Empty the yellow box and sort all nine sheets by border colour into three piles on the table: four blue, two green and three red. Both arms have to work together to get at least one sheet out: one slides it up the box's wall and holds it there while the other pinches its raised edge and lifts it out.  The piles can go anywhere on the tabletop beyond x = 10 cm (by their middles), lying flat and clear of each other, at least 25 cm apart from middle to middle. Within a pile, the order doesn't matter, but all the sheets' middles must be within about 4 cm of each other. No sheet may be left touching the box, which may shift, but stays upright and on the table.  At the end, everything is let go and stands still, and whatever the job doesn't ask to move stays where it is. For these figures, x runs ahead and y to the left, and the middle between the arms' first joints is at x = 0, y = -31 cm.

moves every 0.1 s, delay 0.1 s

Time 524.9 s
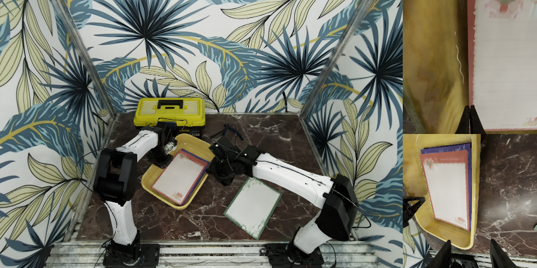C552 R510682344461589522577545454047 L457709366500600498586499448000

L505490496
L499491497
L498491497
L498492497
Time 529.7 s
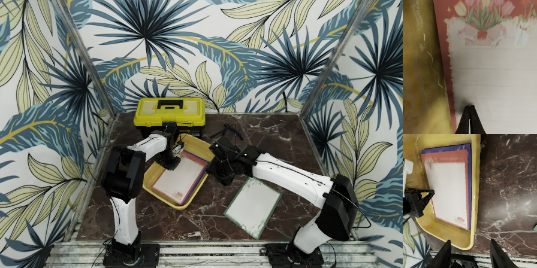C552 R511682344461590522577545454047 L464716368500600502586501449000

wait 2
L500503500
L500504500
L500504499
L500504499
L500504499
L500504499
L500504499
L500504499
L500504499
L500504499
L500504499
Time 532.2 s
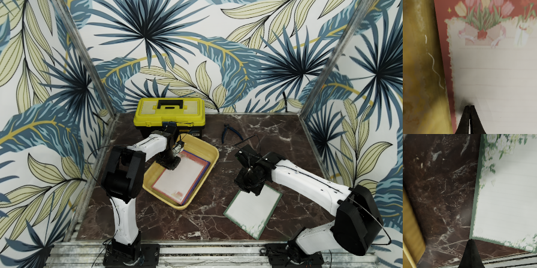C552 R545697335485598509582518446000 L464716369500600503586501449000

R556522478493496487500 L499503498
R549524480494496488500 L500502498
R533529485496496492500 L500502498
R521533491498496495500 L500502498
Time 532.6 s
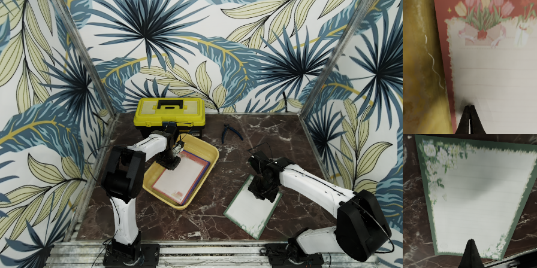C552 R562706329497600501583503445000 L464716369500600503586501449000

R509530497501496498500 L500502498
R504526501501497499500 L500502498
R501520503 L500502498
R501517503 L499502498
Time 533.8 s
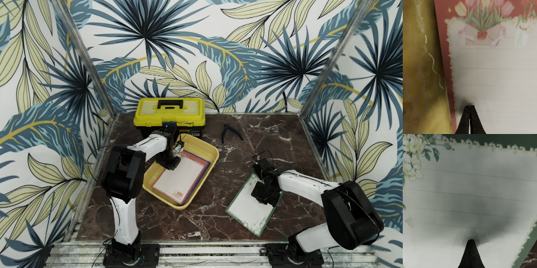C552 R568719332498600502584503446000 L464716369500600503586501449000

R533507495497497498500 L499502498
R533507494497496497500 L499502498
R533507493496496497500 L500502498
R532507493496495497500 L500502498
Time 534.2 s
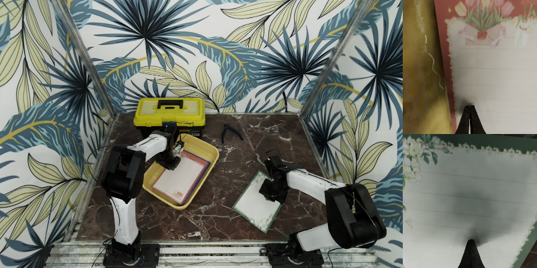C552 R577719335497600504583505444000 L464716369500600503586501449000

R532507493495495497500 L500502498
R532507493495495497500 L499502498
R531507493495496497500 L500502498
R531507494495496497500 L500502498
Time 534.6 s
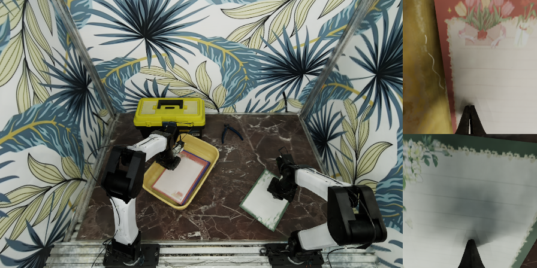C552 R585719337497600505583505445000 L464716369500600503586501449000

R530507494495496497500 L499502498
R530507494494496497500 L499502498
R529508494494496497500 L499502498
R529508494494496498500 L500502498
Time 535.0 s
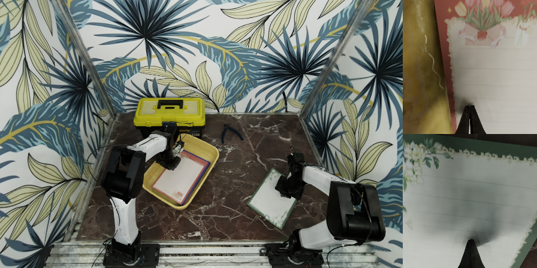C552 R594719339498600505583505445000 L464716369500600503586501449000

R523507493495496498500 L501504497496500501500
R517506491495496498500 L502507496493501502500
R508491489495496499500 L506507495493501501500
R505476489495497499500 L510506494493501499500
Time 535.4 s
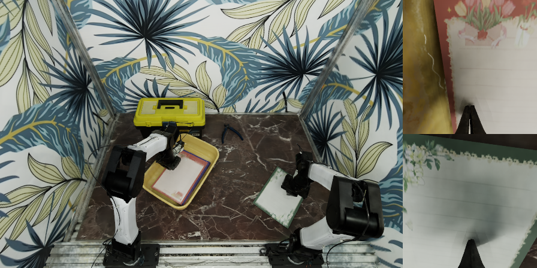C552 R601719340499600505584504446000 L464716369499600501586501449000

R503453490495498499540 L513506491494501498500
R501432494498498500540 L516506491494501496500
R499421493503498509532 L518506490494500495500
R497421486506498518508 L520507489494500494500
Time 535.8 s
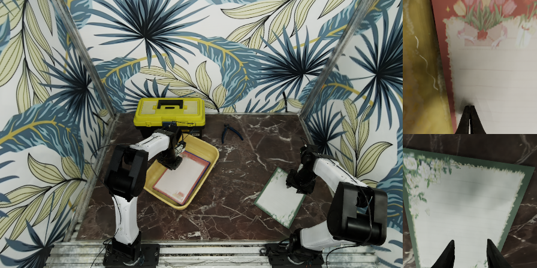C552 R603706342500600506585503447040 L466716369499600500586501448000

R469448483503498520500 L521507488493500494500
R437472485501496518500 L522507488493501493500
R413489490500495516500 L523507487493501493500
R413493494500500514500 L522507488492500493500
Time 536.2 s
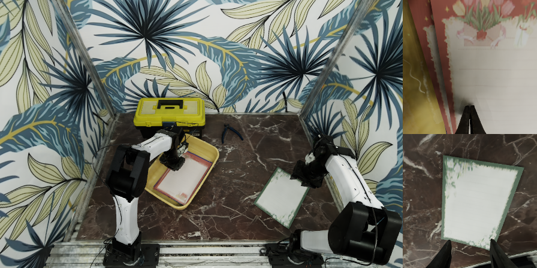C552 R595690342489599513586516451046 L470716367502600499586498448000

R421494497500505512500 L522507487492500493500
R424493501502508511500 L523507486492500493500
R425493504503509511500 L523508485492500493500
R425493506503509511500 L522508486492500493500
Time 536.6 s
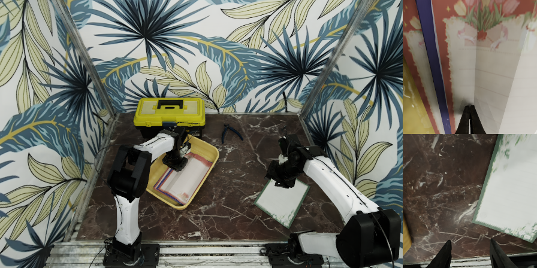C552 R568688341479597513587524456046 L474715366505600497586494449000

R426494509503509510500 L522508486492500493500
R426493513503509510500 L521508487492500493500
R425489516505509510500 L520508487492501494500
R425487517506508510500 L520508487492501494500
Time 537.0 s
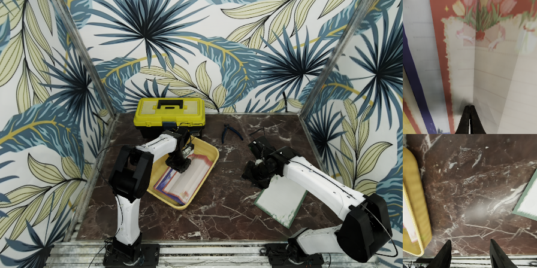C552 R544689341472595513584531456046 L479715364510599494585488449000

R425487517506508510500 L519508488493501495500
R425488516506507509500 L520508487493500495500
R434495516505507508500 L519508488493500495500
R442502515505506508500 L519508488493500495500
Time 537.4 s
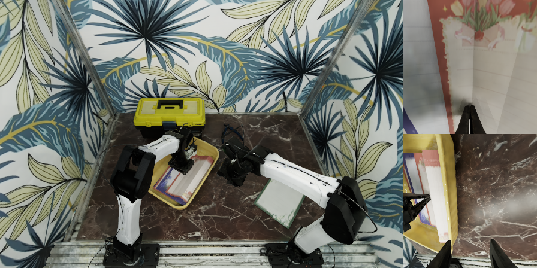C552 R520688344466592518581538455046 L483715362514599492584484449000

R460514515504506506500 L518508489493500495500
R470521515503505504500 L518508489493501496500
R478520514503503504500 L516508490494501496500
R483519512503502503500 L513508491494501497500
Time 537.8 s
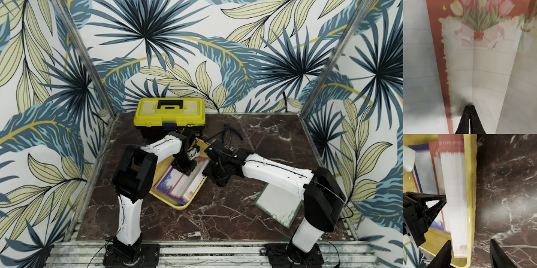C552 R507694347464591520578541453046 L487715360518598489584479450000

R489510508503501503500 L509508493495500498500
R494505504 L506508494496500499500
R497502501 L505508495496501500500
R498502499 L504508495496501500500
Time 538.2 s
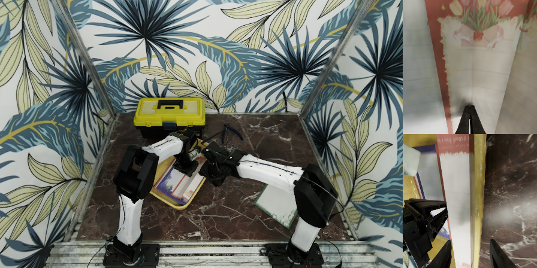C552 R504697350462590523576544453046 L489715359520597488584477450000

R499502498 L504508495496501500500
R500502498 L503508496497501500500
L503508496497501500500
L503508496497501500500
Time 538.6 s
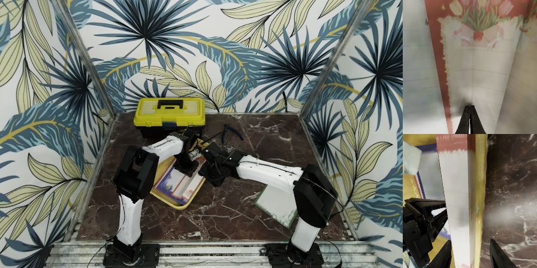C552 R504698350462590523576545453046 L489715359520597487583476450000

L503508496497501500500
L503508496497501500500
L498508498497501501500
L493508501498501503500
L489508504499501504500
L485508507500501505500
L483508509501501506500
L479508511502501508500
L476508513502501509500
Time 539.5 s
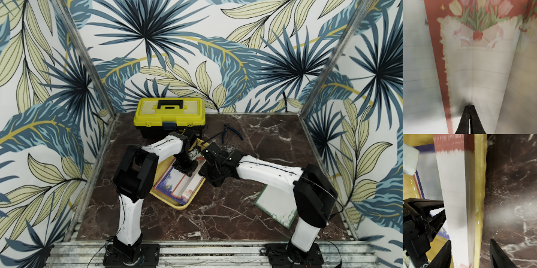C552 R504698350462590523576545453046 L489715359520597488583476450000

L474508514503501510500
L472508515503501510500
L471508514503502511500
L471508514503502511500
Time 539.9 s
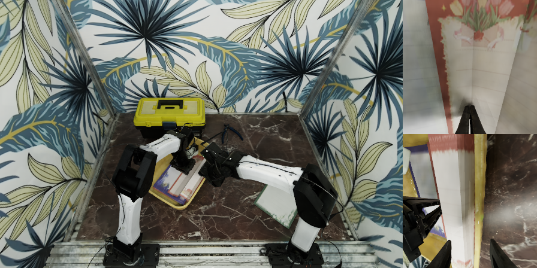C552 R504698350462590523576545453046 L484715362517598490584480450000

L472508514503502511500
L472508514503501511500
L472508513503501511500
L472508513503501511500
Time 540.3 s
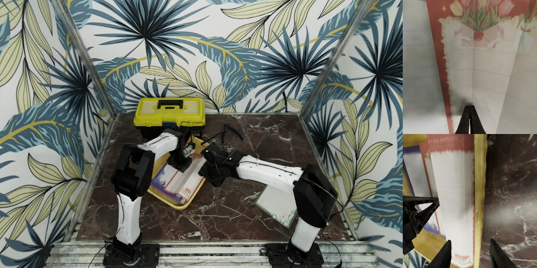C552 R504698350462590523576545453046 L480715365511599493585487449000

L472508513502501511500
L472508513502501511500
L473508513502501510500
L478508509501501509500
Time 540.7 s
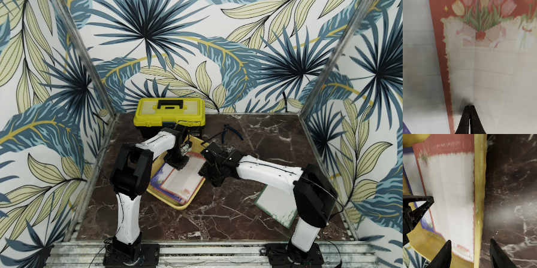C552 R504698350462590523576545453046 L474715368506600496586493449000

L483508506500502507500
L487508505500501506500
L489508504499501505500
L490508503499501504500
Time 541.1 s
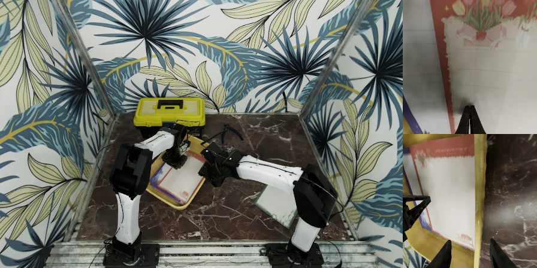C552 R504698350462590523576545453046 L472716369502600498586497448000

L490508503499501504500
L490508503499501504500
L491508503499501504500
L494500500499500503500
L497492497499499503500
L503492492499499503500
L509491489499499503500
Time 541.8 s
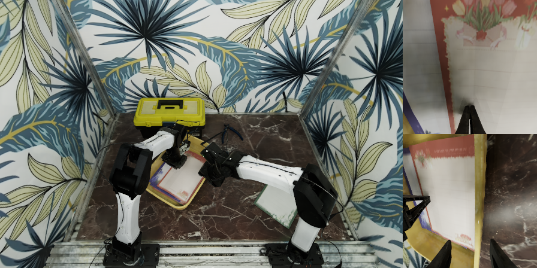C552 R504698350462590523576545453046 L472716370501600498586498448000

L509495488
L509498488
L505501491
L503504494
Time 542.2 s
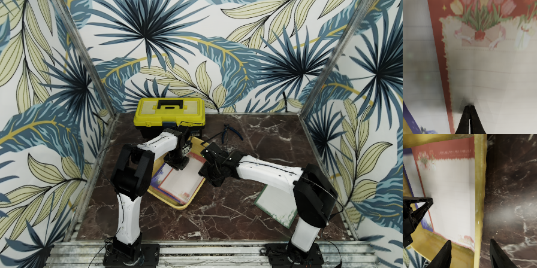C552 R504698350462590523576545453046 L473716367498600498586501449000

L502504496
L502503496
L501503495
L501503495
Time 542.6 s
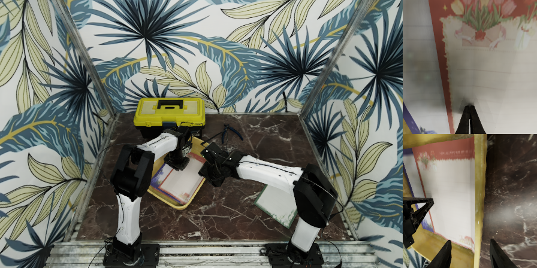C552 R504698350462590523576545453046 L474716367498600499586501449000

L501503495
L501503495
L501503495
L501503495
L503502494
L504501493
L508501491497500498500
L512502489496500496500
L515502488495501494500
L518503486494501493500
